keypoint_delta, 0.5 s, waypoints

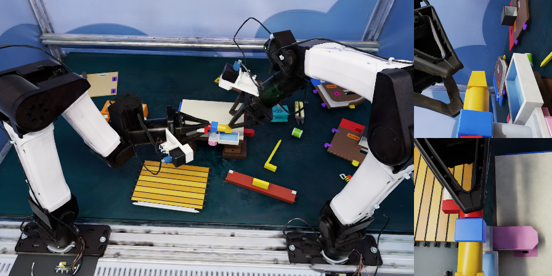R 68 524 548, -71 71 0, 10 10 99, 44. L -8 547 539, 99 3 15, -2 99 -10, 17. Camera 686, 0 74 68, 100 0 0

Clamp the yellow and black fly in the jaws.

R621513492534542545601547529 L500500500500483501500517498
